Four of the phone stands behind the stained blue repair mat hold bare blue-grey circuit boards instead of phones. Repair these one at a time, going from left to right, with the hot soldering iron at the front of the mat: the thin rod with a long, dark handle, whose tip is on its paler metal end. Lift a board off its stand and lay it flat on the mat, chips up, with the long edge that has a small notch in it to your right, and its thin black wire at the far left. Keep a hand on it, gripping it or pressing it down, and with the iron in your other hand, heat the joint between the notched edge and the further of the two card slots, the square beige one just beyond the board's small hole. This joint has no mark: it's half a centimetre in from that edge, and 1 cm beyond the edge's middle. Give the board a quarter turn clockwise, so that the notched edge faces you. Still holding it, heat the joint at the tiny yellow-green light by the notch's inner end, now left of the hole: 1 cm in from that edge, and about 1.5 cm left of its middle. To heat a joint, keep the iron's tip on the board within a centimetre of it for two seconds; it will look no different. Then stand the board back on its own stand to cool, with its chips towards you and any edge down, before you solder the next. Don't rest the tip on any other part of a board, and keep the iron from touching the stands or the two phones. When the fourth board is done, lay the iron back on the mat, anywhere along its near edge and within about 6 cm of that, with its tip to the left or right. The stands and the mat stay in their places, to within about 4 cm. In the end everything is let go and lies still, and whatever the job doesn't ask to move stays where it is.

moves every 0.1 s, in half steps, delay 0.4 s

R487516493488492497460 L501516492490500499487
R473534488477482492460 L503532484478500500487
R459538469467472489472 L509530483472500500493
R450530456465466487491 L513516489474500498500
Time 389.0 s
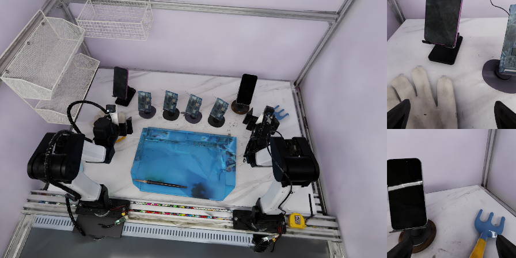C559 R580693387531513594595503468093 L417707386498539592600505500093

R436522437461460485495 L522494498476502498500
R426526428456454484500 L524488498476500498500
R410536409450448482500 L528478498472502498500
R403542396446444480500 L532474497470502497500
R394530388450442478500 L537458505472502496500
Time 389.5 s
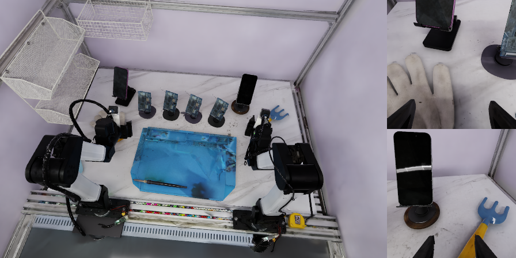C559 R575698381520527594598494481045 L419711384500551586600504497080

R390516389454442478500 L541446511474504496500
R385512393460442477500 L541442513478504498500
R385506399462442477500 L537440513480504498500
R380504406464442479500 L533448509482502498500
R376504408466442479500 L529454510484502497500
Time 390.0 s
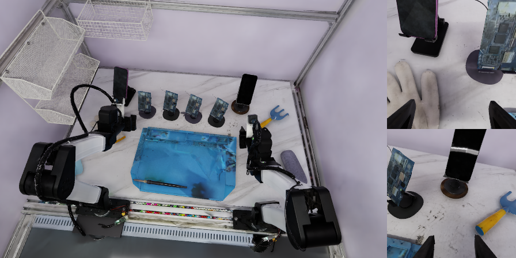C559 R557695365494545589597483516045 L427702387505561579600502493080

R372510404466442479500 L525466510488502499500
R373514402466442479500 L521476510488502499500
R378516404466442479500 L517482511492500499500
R380514404464442479500 L513480511
R380512404466442479500 L509486507
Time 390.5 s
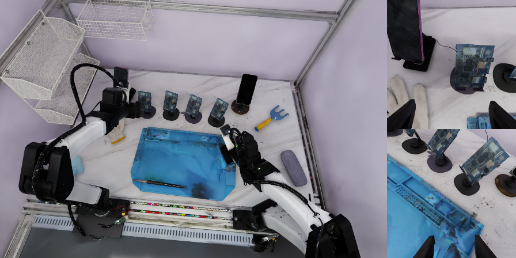C559 R530695347466563569580480557045 L434688393509565575599500489080

R378508404466442481500 L504492504
R386508409468446483500 L502496502
R397506416470450482500 L502496502
R410504427475456486500 L502494504
R418502435477460488500 L502494506
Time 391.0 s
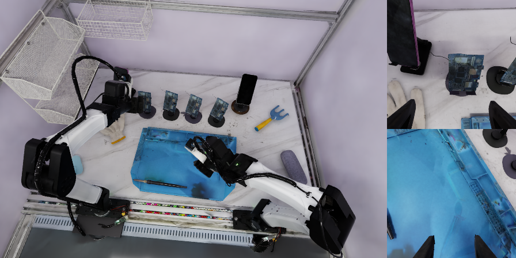C559 R503698330455581537548487587045 L437686394510567573599499488080

R433500445483468489500 L502494506
R442498453485472491500 L502496504
R457496463490478495500
R468494473492484497500
R482494479494488499500
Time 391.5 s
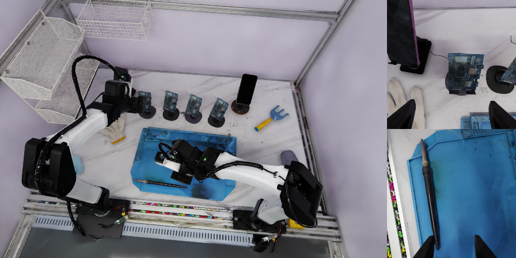C559 R483700319456589513522497598045 L437686394510568573599498488080

R491494485496492498500
R497494486496494498500
R497494488496494498500
R495492488498494500500
R495492488498494500500
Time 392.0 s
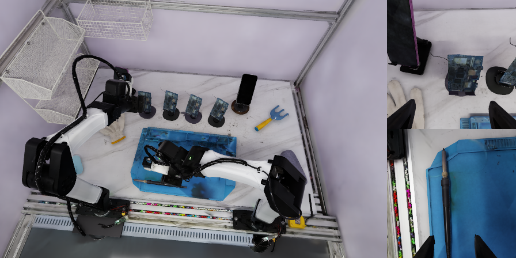C559 R477700316457590506515500599045 L437685394509568573599499489080

R495494490
R497496492
R500498496
hold
hold
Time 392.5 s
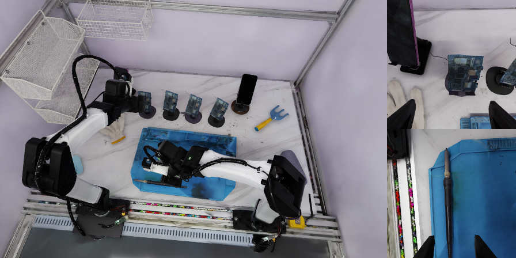C559 R476700314457590505513501599045 L437685394509568573599499489080

hold
hold
R465482511506498524500 L503498512504500500500
R430464522512498549500 L508500523508498499500
R426470522516498565500 L515508537508498499500
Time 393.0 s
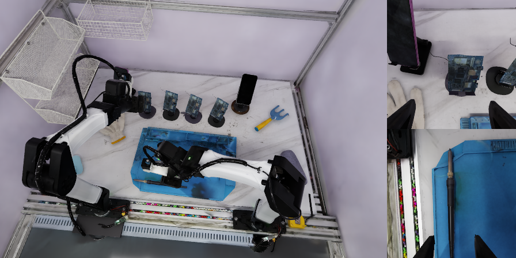C559 R476699314457590504512501599045 L437685394509568573599499489080

R439478519516498571500 L522514546506498498500
R461486515516500571500 L524520552506498498500
R465480515516500575500 L524522552506498498500
R483504513511504563500 L524524548504498500500
R499526508506504552500 L524524546502500500500
R508540503501504534500 L517516537
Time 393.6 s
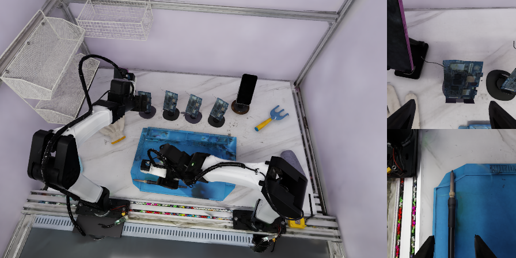C559 R469704314437577506508500600045 L440690400509568572599499489080

R514554501498504518500 L510510527
R506534503499506514500 L504502518
R501516508499506512500 L503498514
R497502510501506512500 L503496510
R499500508501504510500 L501496508
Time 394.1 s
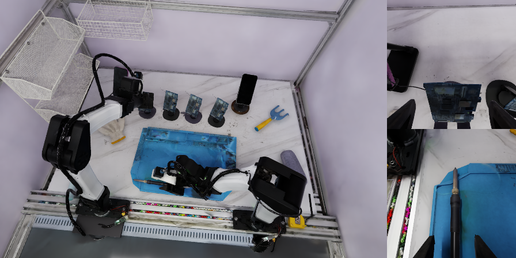C559 R473717312424564506508501600045 L444696407509570571599499488080

R502502506499504506500 L501496506
R506506505498504504500 L501498506
R508506505498506504500 L500498504
R508506505498506504500
R508504505498506504500
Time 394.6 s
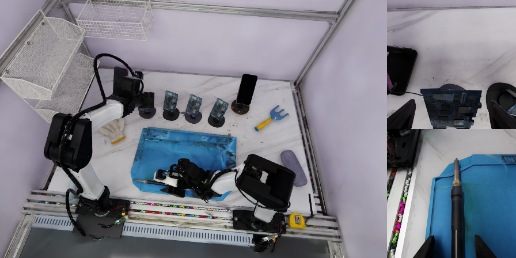C559 R472719312422562506508500600045 L444696408509569572599499489080

R508502505498506504500
R508502505498506504500
R508502505498506502500
R506500505
R502498506
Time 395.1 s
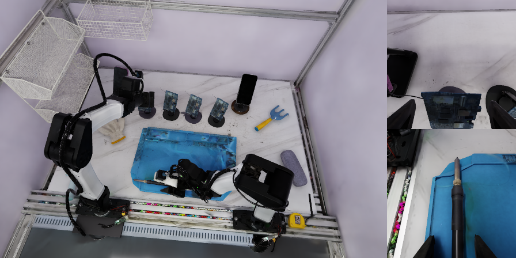C559 R472720312422562506508500600045 L445696409509568573599499489080

R502498504
hold
hold
hold
R500498502500500500460 L500506498
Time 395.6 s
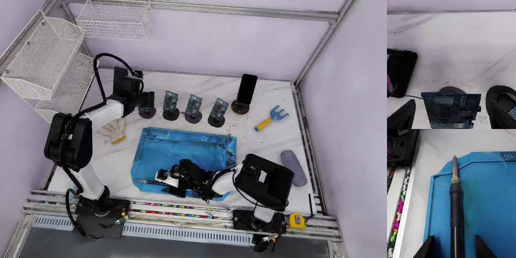C559 R473720313421561507510502599045 L445696409509568573599499489080

R500498502500500500460 L500508498
R500498502500500500477 L500510496498500500477
R500500500500500500489 L499510494496500500477
R500498500500500500489 L499510494494500501488
R500498500500500500489 L497508492494500501500
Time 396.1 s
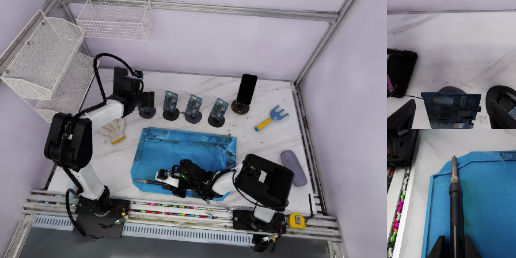C559 R473720313421561508511502599011 L445696409509568573599499489080

R506506496498500494490 L497504492492500503500
R513512491495498490490 L497502492490500503500
R519512490495500484490 L498492494490500503506
R525510490492500481490 L498484498490500503500
R537512491494500472490 L496470502492500503500
R548516494497502464490 L496462504494500501500
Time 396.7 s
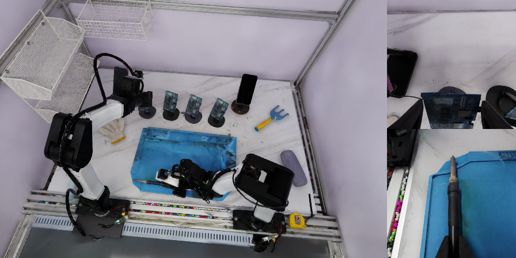C559 R473720313421561508511502599011 L444696409509568573599499489062

R566514496502502456490 L493454493494498501500
R582512497508502447490 L491452483492498501500
R600502502513504441490 L486450457490494501500
R611494505519506436490 L485442437490490501500
R623480510528508431490 L495442412488488501500
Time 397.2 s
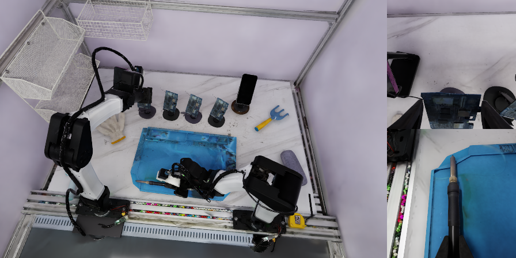C559 R477718312427568507512502599012 L445690410508570571599499489062

R634472513534508427490 L507450397484488499500
R637458511538508425490 L528482383474488500500
R639448510542508424490 L541512372466486499500
R639438508542508426490 L564542372456488502500
R637430507544508428490 L578556375450490502500
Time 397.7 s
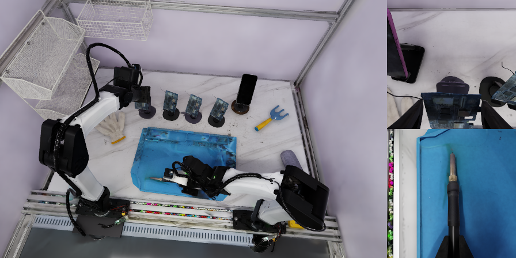C559 R493712314450584521516485598012 L445682400505574567600499493062

R637426507544510430490 L586562380446490503500
R635424505544510432490 L593570388444490505500
R627424503543512438490 L593576388442490507500
R614424500541510442490 L595576384440492505500
R598430500538508451490 L593572386440492507500
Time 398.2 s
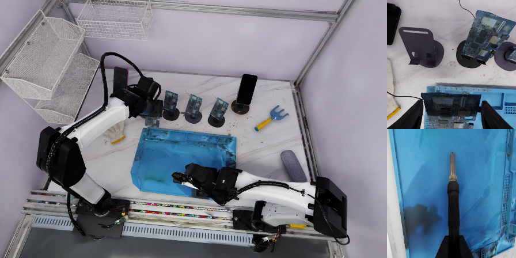C559 R513700314484589544508457590011 L463687379506588548600497493062

R586434499534506455490 L593570388442492507500
R572446500531504459490 L586564396447494509500
R562452499527502462490 L578558403451496510500
R548462500521500468490 L558548421459496510500
R538466501520498472490 L545538434467498509500
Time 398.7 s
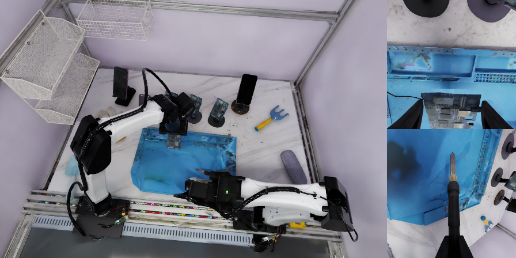C559 R528690312509579561495439579011 L488703361503598518600498493062

R526472504516496479490 L524526450475498508500
R516476505512494481490 L515518463481498508500
R515478507511496485490 L500508472485498509500
R515480507509496485490 L488502477487498509500
R515478507509496485490 L480500480489498509500
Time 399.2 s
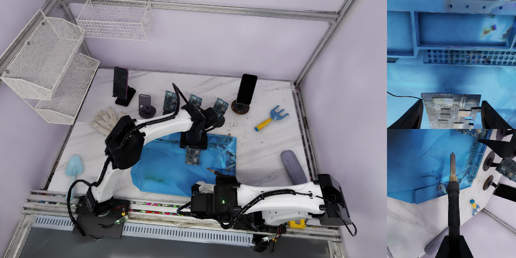C559 R534687310520571567486434574011 L505714349502600499600498492062

R515478507509496485490 L478498480489498509500
R513478507509496487490 L478498482489498509500
R513478507509496487490 L478498482489498509500
R511480507507498489490 L481500484491500509500
R510486505505498492490 L485500489493500507500
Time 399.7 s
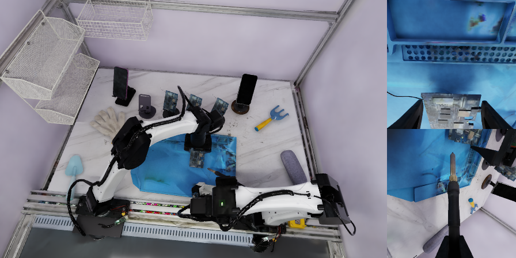C559 R534687310520571568485434574011 L507715348502600497600498493062

R508492503503498494490 L490502495496500504500
R506496501 L494502499
hold
hold
hold
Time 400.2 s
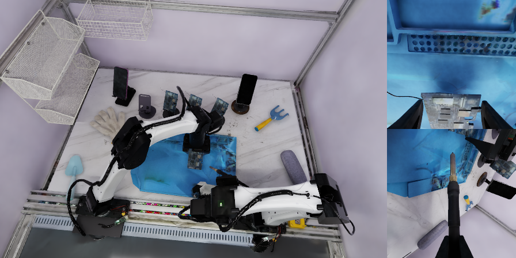C559 R536684311523567571480432571011 L505714345498600493600501493062

hold
R494504501500504504490 L502504502
R492506499501508506490 L506506505502500498500
R486508501501512506490 L506512505
R480510502499516506490 L509516507
R474512504499520506490 L509522507
R470514505498522504490 L507526507
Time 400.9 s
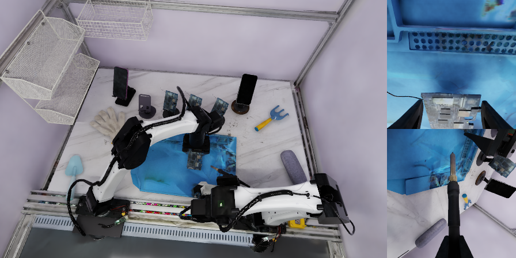C559 R536684311524566571480432570011 L505714345498600493600502493062

R462518507498522502490 L502528506
R458522508496522502490 L500530504
R459524510496520502490 L500528502
R461526509496518502490 L500524504
R467526509494514502490 L500520504
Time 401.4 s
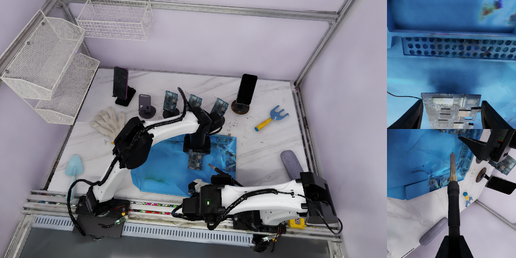C559 R531685312531565570485431570011 L506717346498600493600501493062

R471526508494512502490 L500518504
R478522506494510502490 L500514504500500500500
R484522503494508502490 L500512504
R492518501494506502490 L500510504
R496516500494506502490 L500508504
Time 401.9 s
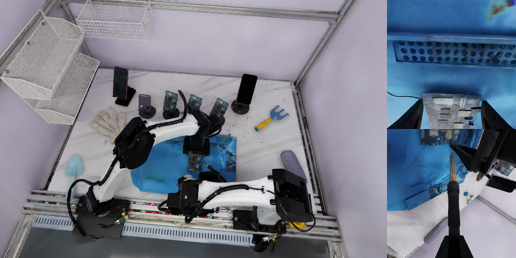C559 R524688315538563568489430571011 L505720346498600493600501493062

R496514498494506502490 L500506504
R498514498494506501490 L500506504
R498514498494506502490 L500506504
R498512498494504502490 L500506504
R498510498494504502490 L500506504
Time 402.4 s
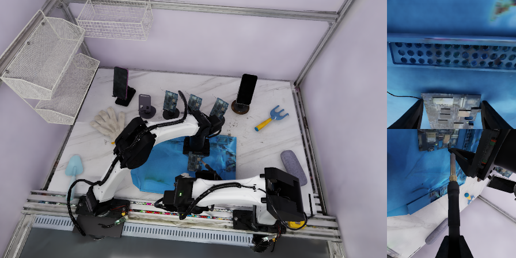C559 R522689315539563567490430571011 L505721346498600493600502493062

R498508496 L500506504
R498506496 L500504504
R500502498 L500504502
L500504502
L498504502
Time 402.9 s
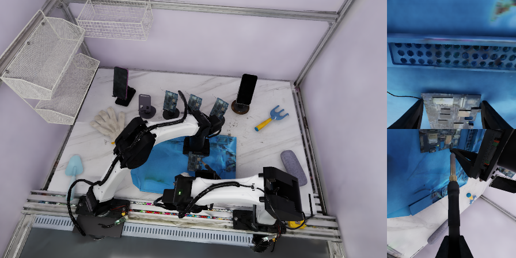C559 R522690315540565565492432572011 L505721346498600492600501493062

L498504502
R489506507500496504490 L502502504504500498500
R475514514503492508490 L506502505507500493500
R480522520503494508490 L504502502508500495500
R490526523502496504490 L500502500506500496500
R504528522504498498490
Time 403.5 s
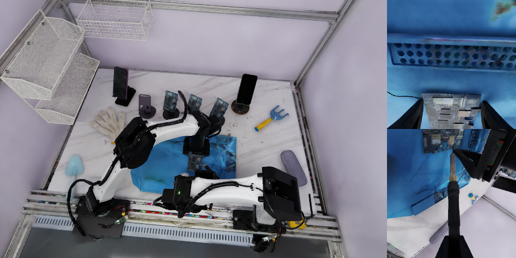C559 R522691315540565564493432573011 L505721346498600492600501493062

R516530519503500494490
R517524515503500492490
R517520511503500492490
R513514509503498492490
R512510505503498492490
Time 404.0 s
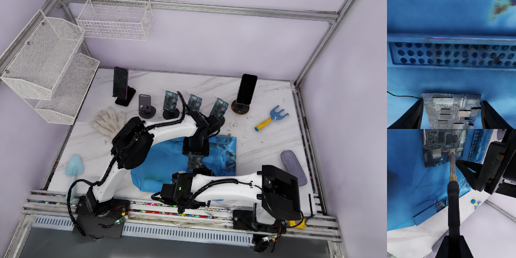C559 R520695318537568564496433574011 L505721346501600494600499493062

R512510505503498492490
R512510505503498492490
R512510503503498492490
R512508503501498492490
R514508501501498492490
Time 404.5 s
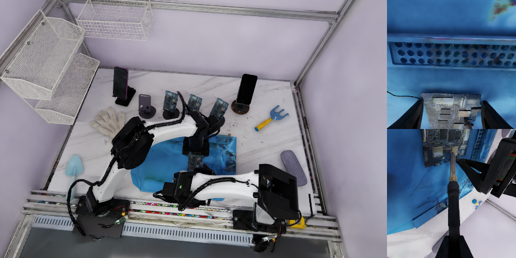C559 R521697319538567563495433574011 L505721346501600494600499493062

R514508499499498492490
R510506499
R506504498498500498490
R504504496
R504504496
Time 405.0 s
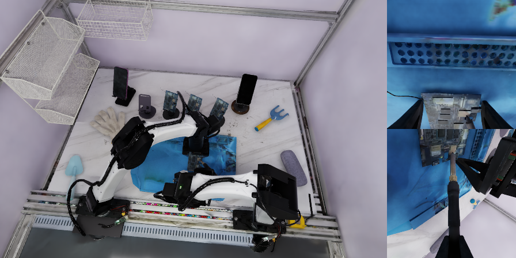C559 R521697320539565566493431572011 L505721346501600494600499493062

R504504496
R504504496
R504504496
R504504496
R504504496
R504504496
R504502496
R504502496
R502502496
R502502496
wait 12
R504494496
R503488494
R507474487498498498490
R508460481
R516440473500492496490 L496500496502504502500
R517424468504490498490 L492494495500508504500
R508410475512484503490 L491488493500518504500
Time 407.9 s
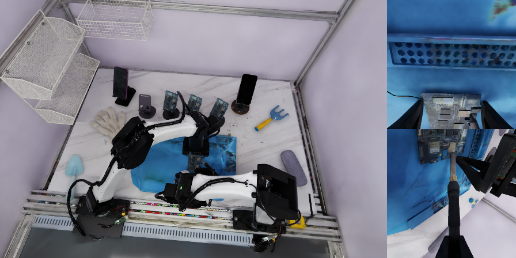C559 R522697320540564565492431572012 L505721346501600494600499493062

R498406480517484507490 L491482493500530504500
R483418489519484510490 L494474495502546504500
R473432494519482512490 L494468497502560504500
R464444505519486512490 L498462498502574502500
R459450511519488510490 L502460498502586500500
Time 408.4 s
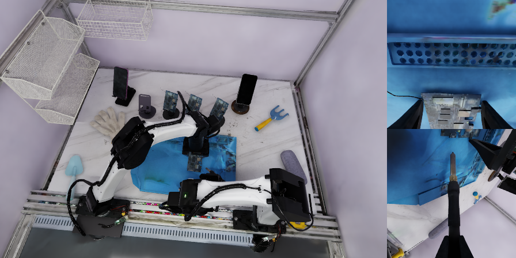C559 R527689310540568561484439578012 L505721345501600494599498488062

R453456518519492510490 L502466496502596500500
R450462520521492506490 L499474492502602502500
R450468522520492502490 L499478492502606502500
R450468522520492504490 L499480492502608502500
R448466522521492506490 L505478494502606502500
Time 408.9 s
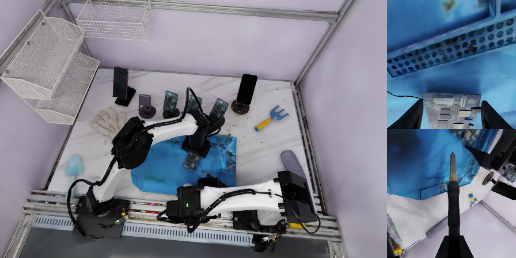C559 R522684307533570563483439577012 L505718346500600495586498450062

R448466524521494506490 L509478493502602500500
R448470526521496506490 L511480491502590500500
R452476528521500506490 L509484489502580500500
R459480532521504508490 L511488489502564500500
R461484533521508508490 L511492491502552498500
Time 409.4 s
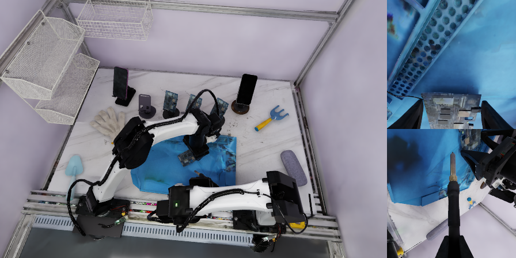C559 R515684307533570563483439577012 L505719347497600497543498410062

R465490537521512508490 L511498491502538498500
R467496539521514508490 L509502491502526498500
R471496541521514506490 L505506488500518500500
R471496541519512506490 L503506486500512502500
R471492539521510506490 L503504486500508502500
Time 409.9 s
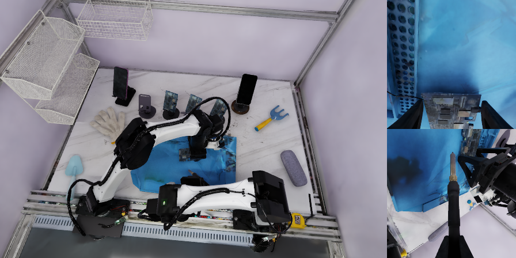C559 R509686308536570562486439578012 L506719348497600498508499400062

R473490536521506506490 L503506488500506502500
R475486532521502506490 L501504488
R479482532521500506490 L501504488
R478478530521498506490 L499504486
R478476528521498506490 L499504486
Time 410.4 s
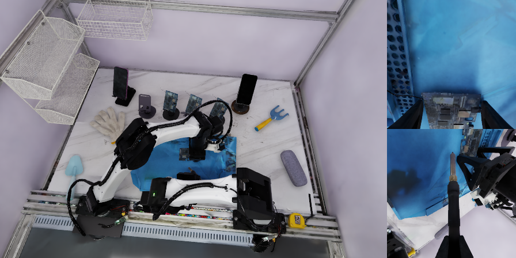C559 R507691311544569558493439579012 L505721347497600499503499400062

R478476526521496506490 L499504486
R480476526521496506490 L499502486
R482474526521496506490 L499504486
R484476525518496504490 L499504486
R490478525518494502490 L499504486
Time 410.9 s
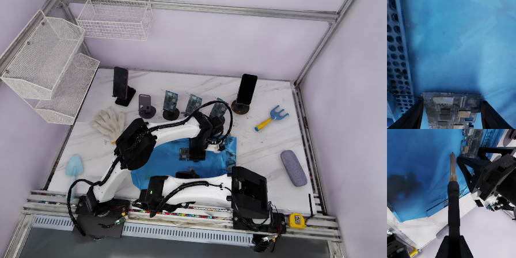C559 R507692312545569557494439579012 L505721347496600500502500400062

R496482520516494499490 L499502486
R497486516512494497490 L499502488
R499490510508496497490 L499504486
R501494506 L499502486
R502496502 L499502488
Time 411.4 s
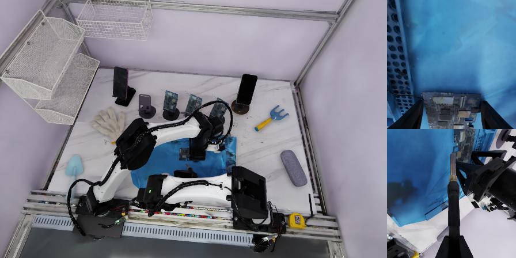C559 R505690314543568560497435576012 L505721347496600500502500400062

L499504488
L499502488
L499502486
L499502486
R504500498 L499504488
